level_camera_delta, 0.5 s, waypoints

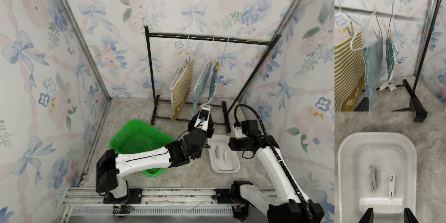R 383 727 348, 0 92 38, 100 0 0, 34. L 172 491 378, 37 -4 93, 93 -6 -37, 43. Camera 893, 1 78 63, 100 -1 0

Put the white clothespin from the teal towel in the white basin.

done
